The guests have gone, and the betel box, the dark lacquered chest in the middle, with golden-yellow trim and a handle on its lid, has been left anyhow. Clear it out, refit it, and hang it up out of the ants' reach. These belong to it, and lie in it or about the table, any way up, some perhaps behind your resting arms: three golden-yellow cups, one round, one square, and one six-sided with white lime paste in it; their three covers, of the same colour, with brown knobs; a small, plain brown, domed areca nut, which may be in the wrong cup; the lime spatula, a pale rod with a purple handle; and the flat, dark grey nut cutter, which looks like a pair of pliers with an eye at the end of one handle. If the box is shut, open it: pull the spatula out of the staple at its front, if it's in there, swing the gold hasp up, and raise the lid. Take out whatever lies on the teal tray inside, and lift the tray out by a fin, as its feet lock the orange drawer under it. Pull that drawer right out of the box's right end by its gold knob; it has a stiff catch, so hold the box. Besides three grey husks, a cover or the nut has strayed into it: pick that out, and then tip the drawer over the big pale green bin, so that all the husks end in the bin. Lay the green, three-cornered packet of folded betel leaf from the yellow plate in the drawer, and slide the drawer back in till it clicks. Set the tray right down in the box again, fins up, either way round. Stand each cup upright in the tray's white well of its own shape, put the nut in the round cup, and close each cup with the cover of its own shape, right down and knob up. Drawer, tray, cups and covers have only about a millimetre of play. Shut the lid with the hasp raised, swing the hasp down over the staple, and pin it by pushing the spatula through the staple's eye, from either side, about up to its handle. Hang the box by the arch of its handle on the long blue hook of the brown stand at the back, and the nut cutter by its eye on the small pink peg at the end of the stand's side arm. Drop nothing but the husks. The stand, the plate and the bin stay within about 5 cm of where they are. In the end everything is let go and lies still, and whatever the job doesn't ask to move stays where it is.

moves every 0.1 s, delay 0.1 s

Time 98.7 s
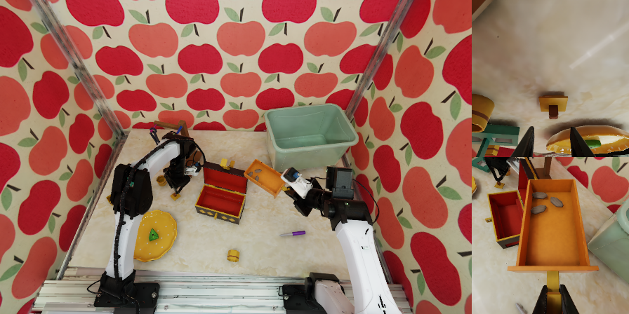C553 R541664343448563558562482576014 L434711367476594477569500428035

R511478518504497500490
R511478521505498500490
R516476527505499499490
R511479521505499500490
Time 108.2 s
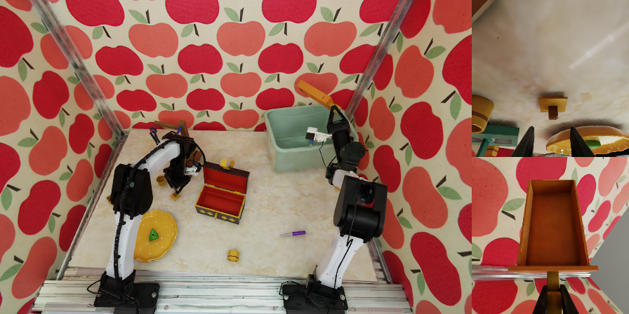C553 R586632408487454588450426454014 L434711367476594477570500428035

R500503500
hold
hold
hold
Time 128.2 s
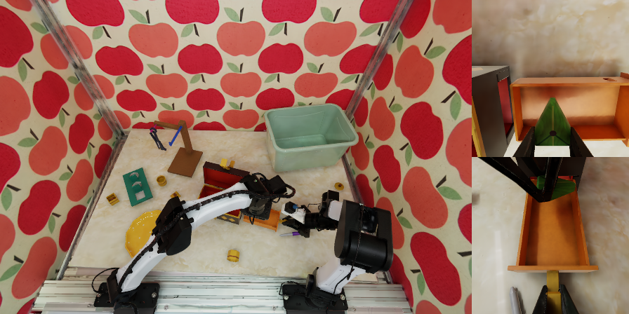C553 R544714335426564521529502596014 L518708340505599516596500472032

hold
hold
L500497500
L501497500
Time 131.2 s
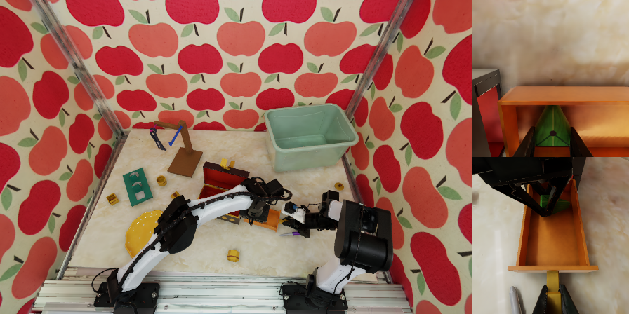C553 R544715335426564521529502596014 L517717340503599513596500473032

L499500500500500500514
L499500500500500500513
hold
L497495498499500501500
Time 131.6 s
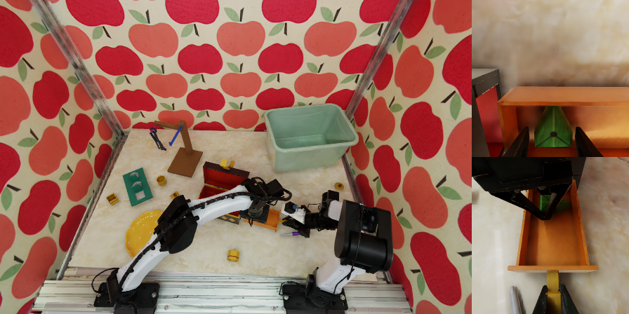C553 R544715335426564521529502596014 L516717340503599513596500473045

L494491495499500502500
L493482493
L492473492
L497461497502500500500
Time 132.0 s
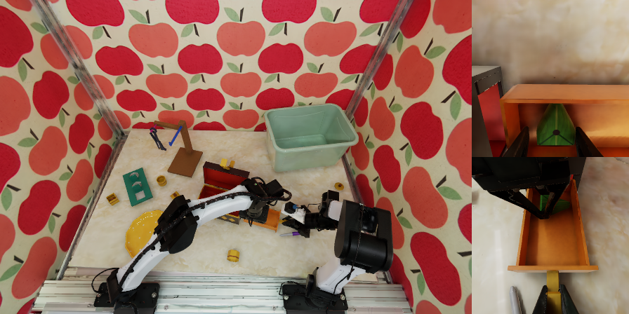C553 R544715335426564521528502596014 L516717340502599512596501473045

L500449502504500498500
L498431503510500494500
L494420503515500491500
L480415503521500490500
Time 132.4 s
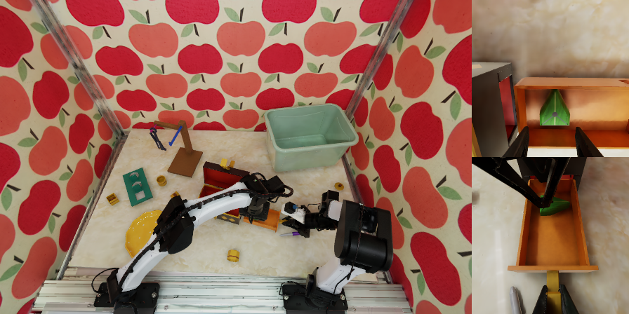C553 R544715335426564521528502596014 L515710340502599514596501474045

L485429504518501490500
L481434508521500489500
L478448513521500491482
L467458513521501493482
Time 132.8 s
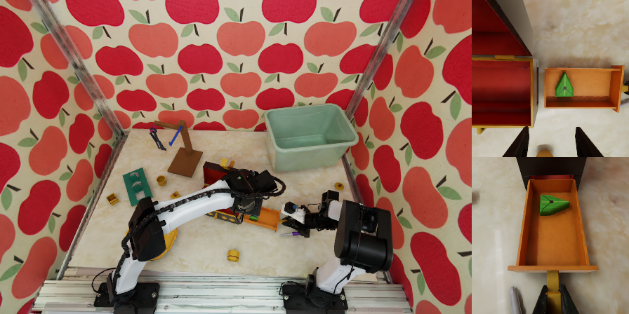C553 R544715335426564521528502596014 L507692339509595529597499474038

L466456515522501492490
L467457519522503490500
L465460523522503489500
L473467523519503490500
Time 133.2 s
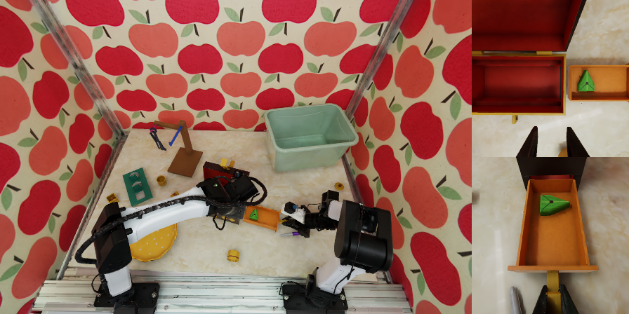C553 R544715335426564521528502596014 L495687339512591540596500472028

L475475526518504490500
L478481529518505490500
L482484525516505491500
L485486528515504492500
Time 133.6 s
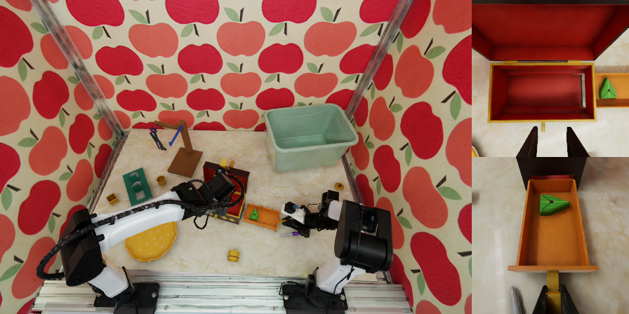C553 R544715335426564521528502596014 L482687344516586548596499471028

L490488531514505491500
L487493532513504492500
L484498532512503493500
L487497531512503493500
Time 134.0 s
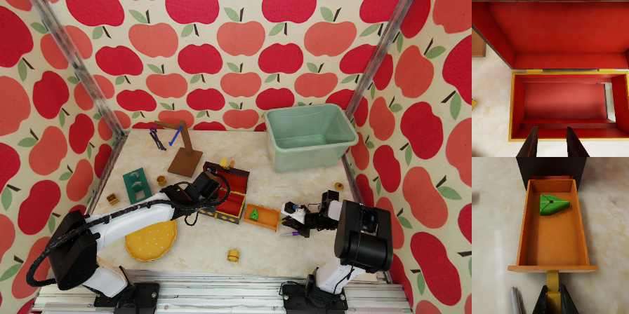C553 R544715335426564521528502596014 L474693351516583553596500471028

L492494528511504493500
L496490526511504493500
L501487522510504494500
L502489516508504496500
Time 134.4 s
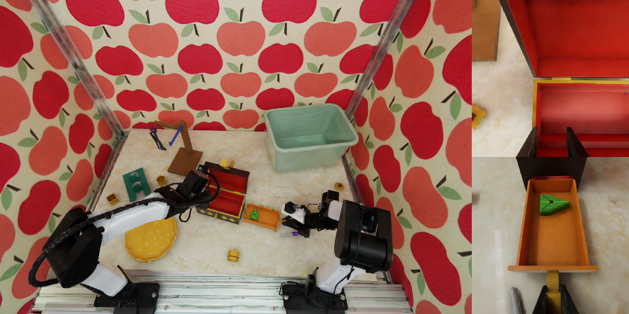C553 R544715335426564521528502596014 L467698357517581556596499472028

L501491513507503497500
L499495511505502498500
L498496510504501498500
L499495510504501498500
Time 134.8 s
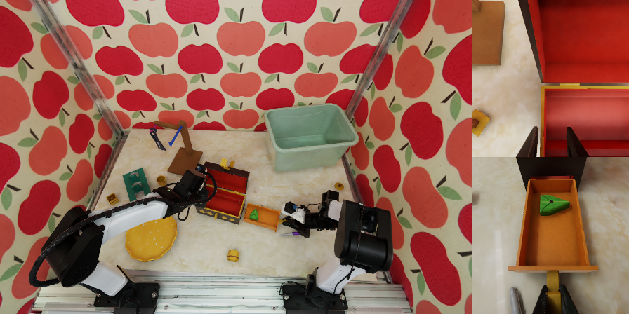C553 R544715335426564521528502596014 L465699359517580557596500472028

L500495509504501498500
L499495509504502498500
L499496509504502499500
L501494508505502498500
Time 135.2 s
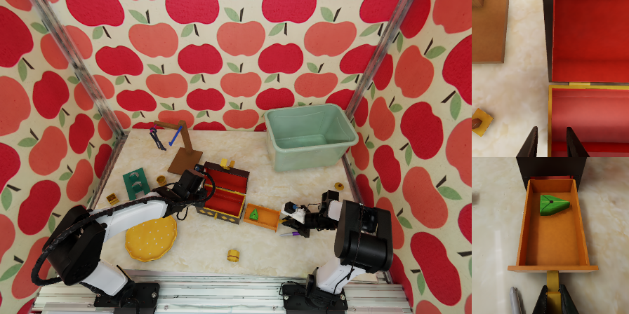C553 R544715335426564521528502596014 L463701359515581557596501473028

L504492508505502498500
L505490507505502497500
L506489508505502497500
L506489508505502497500
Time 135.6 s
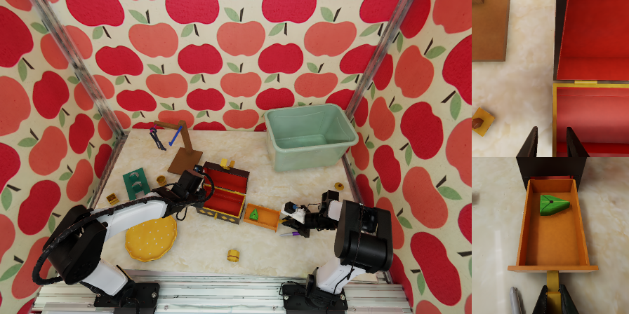C553 R544715335426564521528502596014 L462702360515581556596501473028

L506489508505502497500
L505490507504502498500
L503491505503501498500
L502493503
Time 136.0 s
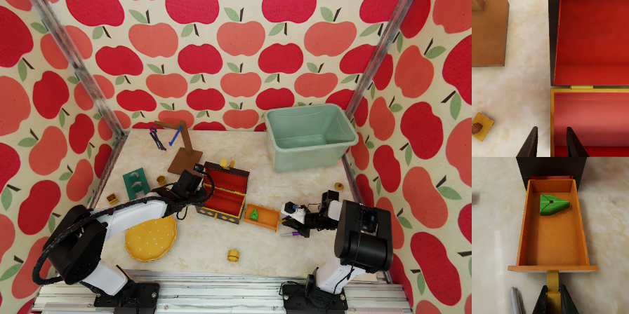C553 R544715335426564521528502596014 L463701361517580558596501472028

L502494503
L501494502
L501495501
L501495501
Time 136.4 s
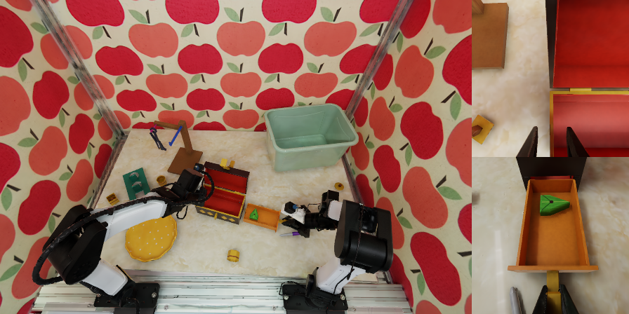C553 R544715335426564521528502596014 L463701361517579558596500471028

L501495501
L501495501
L501495501
L501496501
L501496501
L501498501
hold
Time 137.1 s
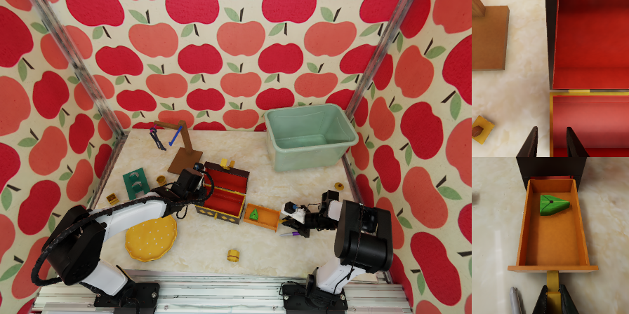C553 R544715335426564521528502596014 L464699362518579559596500471028

hold
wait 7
R499502502502501499490 L501504502502500499500
R498503503503503499490 L502507504505500498500
R497503501502503499490 L502512504505500498500
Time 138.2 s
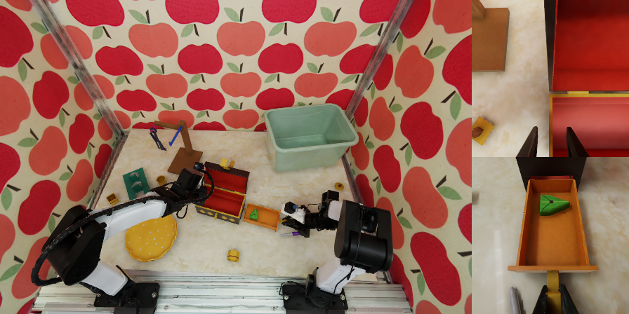C553 R544715335426564522529501596014 L464699362519577560596499471028

R496502500501503499490 L500518501503500499500
R496502500 L498520500
R497502499 L498520500
R498502499 L497523498499499502500
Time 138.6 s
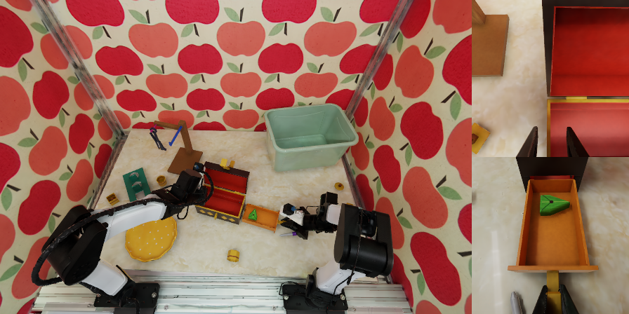C553 R542715334427564523530500595014 L465700363521575563596498471028

L496525496497499503500
L494525495497499504500
L494523495497499503500
L494521495498499503500
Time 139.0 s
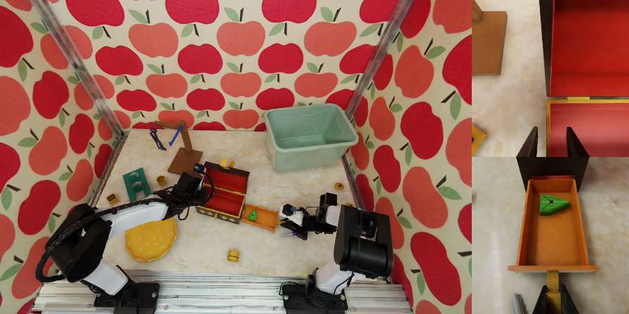C553 R542715334427564524531500595014 L465702363520575562596498471028

L494518496498499503500
L495518497498499503472
L495517497498499503472
L495517497498499503489
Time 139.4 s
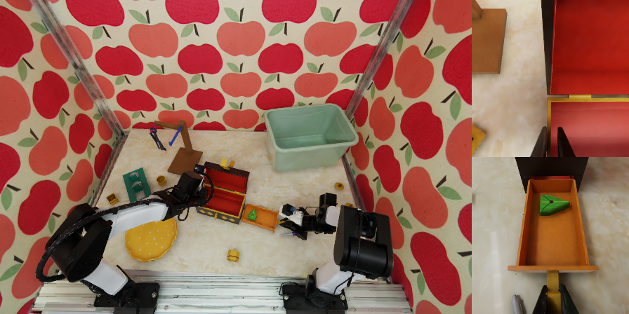C553 R542715334427564524532500595014 L464702363519575563596499472003

L496517496498500502500
L496517496497500502500
L496517495497500502500
L496517495497500502497
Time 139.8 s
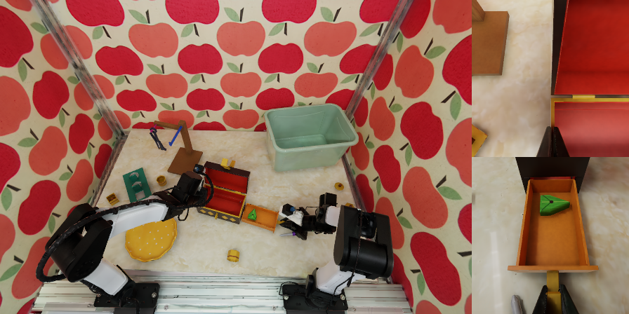C553 R542715334427564524532500595014 L464702363520575564596499472003

L497516494496500502497
L496516494496500503497
L496516494495500503497
L496516494495500503497
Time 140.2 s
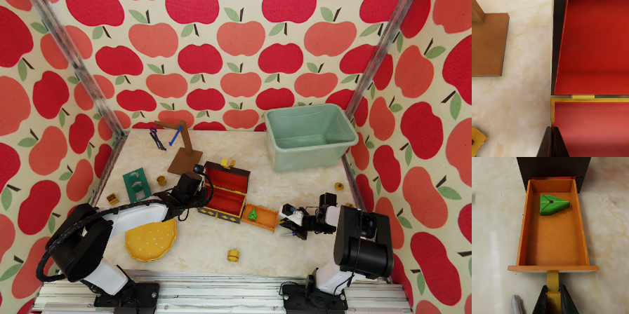C553 R542716334427564524532500595014 L464702364520574564596499472003

L496516494495500503497
L496516494495500503497
L496516494495500503497
L496516494495500503497
L497516493495500503497
L497516494495500503497
L496516494495500503497
L496517494495500503497
R500500501499500501490 L497514495496500502497
L498511496497500502497
R499500501498500501490 L498510497497500502497
R500499503 L499507498498500501497
R500499505498499501490 L499504499
R500499506 L499504499
R500500505 L499504499
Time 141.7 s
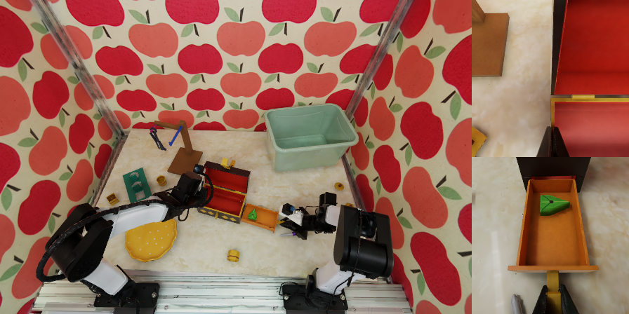C553 R542715334427564524531500595014 L464702364520574564596499472003

R500501502 L500504498
L500505498
R500501502 L500504499
R500501502 L499504499
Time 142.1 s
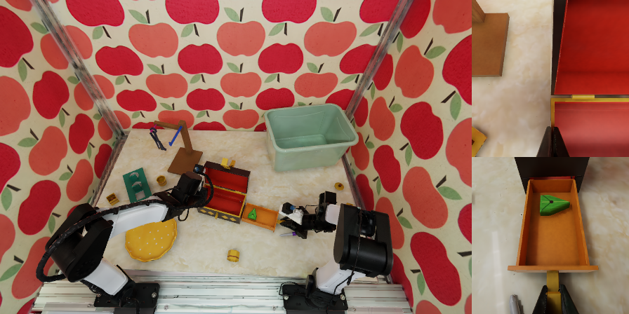C553 R542715334427564523531501595014 L464702364520574564596499472003

R500500502 L499504499
L500504498
L500504498
L499504498
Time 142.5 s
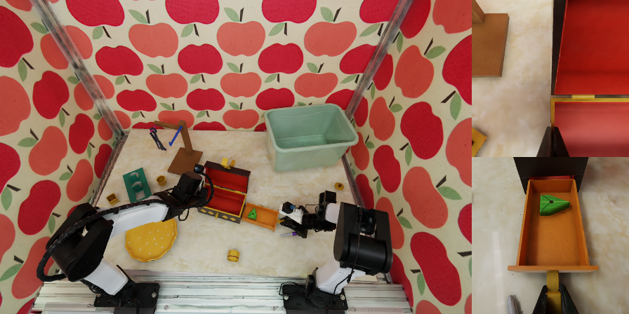C553 R542716335427564523531502595014 L464702364520574564596499472003

L499504498
L499504498
L499504498
L499504498
R499500502 L499504498
R498500503500499500490 L499504498
R497499504501498500490 L499504498
R497499505 L499504498
R497499504501497500490 L499504498
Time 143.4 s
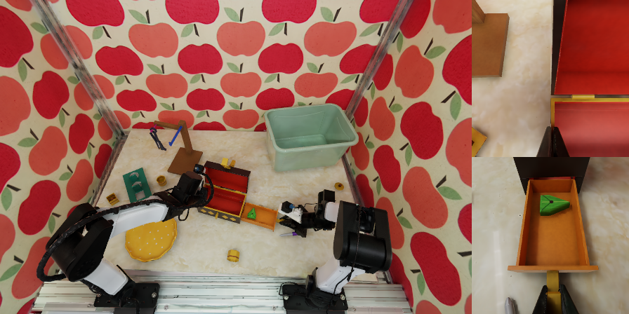C553 R541716336426564522529502596014 L464702364520574564596499472003

R496500504 L499504498
R497500505501497500490 L500504498
R497500505501497500490 L500504498
R498500505 L500504498
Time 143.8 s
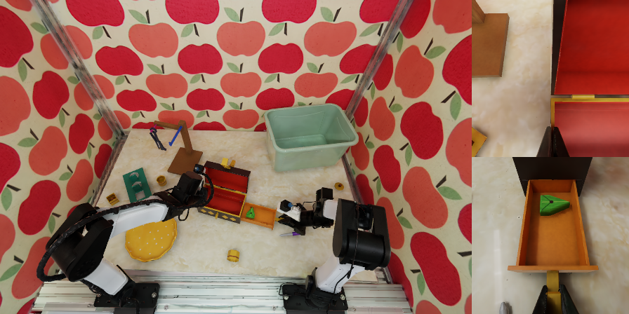C553 R540716337426564520527501596014 L464702364520574564596499472003

R499499504501498500490 L499504498
L499504498
L499504498
L499504497
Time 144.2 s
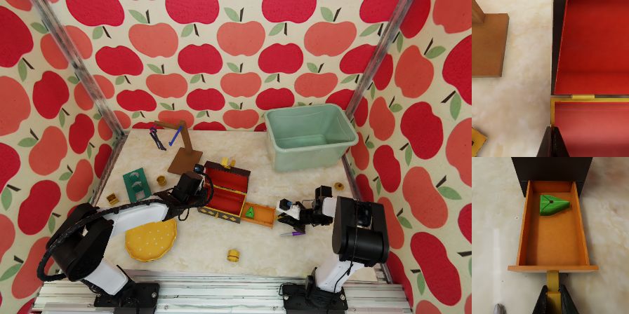C553 R540716338426564519525500597014 L465702364520574564596499472003

L499504497
L499504498
L499504498
L499504498
L499504497
L499504497
L499504498
L499504498
L499504498
L499504497
R498500502501501500490 L499504497
R496500505 L499504497
R492500506501502499490 L499504497
R489499505501504499490 L499504497
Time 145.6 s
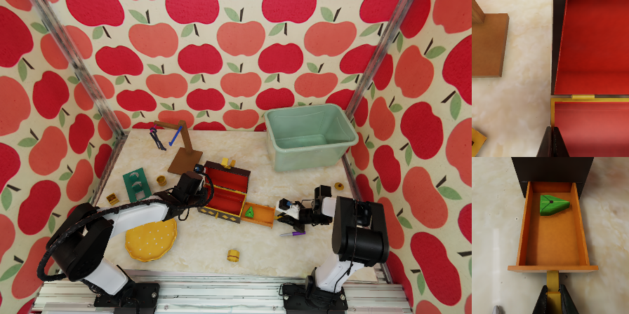C553 R539716339426564519524500597014 L465702364520574564596499472003

R487499506501505499490 L499504497
R487498506501506499490 L499504498
R486497509502506499490 L499504498
R484496511503505499490 L499504498
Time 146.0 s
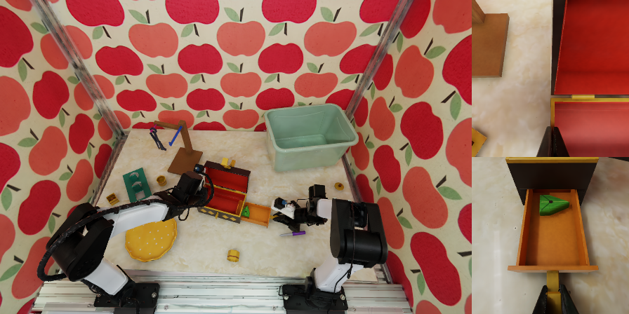C553 R535716339426564519526501597014 L465702364520574564596499472003

R482496511503505499490 L499504497
R480496512503505499490 L499504497
R478496513504505499490 L499504497
R477495513504504499490 L499504497
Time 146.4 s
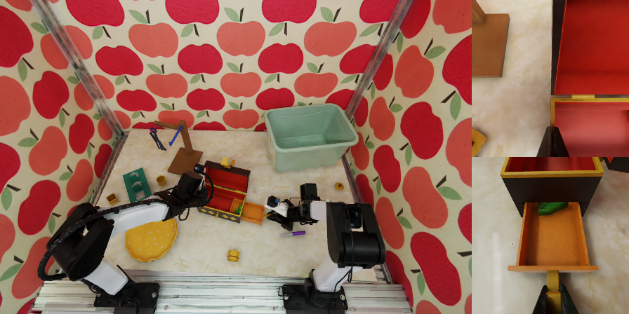C553 R529716341426564520527502596014 L464702364520574565596499472003

R477495514504504499490 L499504496
R476495514504504500490 L499504497
R475496514504503500490 L499504497
R475496514504503500490 L499504497
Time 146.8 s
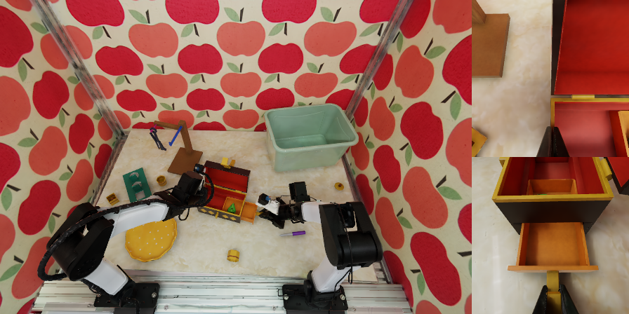C553 R520715343427565520528502596014 L464702364519574565596499472003

R482496512504503500490 L500504496
R483496512504502501490 L500504496
R484496512503502501490 L500504497
R484496512503502501490 L499504497
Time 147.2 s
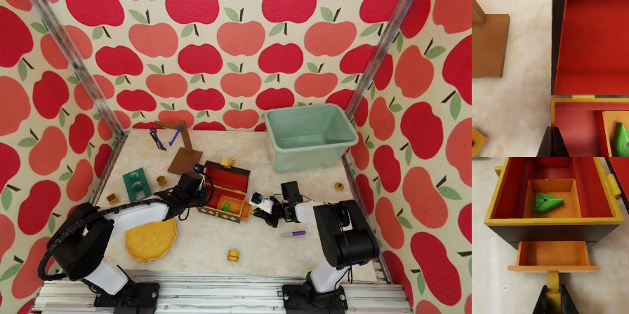C553 R516715344427565521528501596014 L464702364519574565596499472003

R485496510503502501490 L499504497
R487497508503501501490 L499504497
R487497507 L499504497
R488497506 L499504497
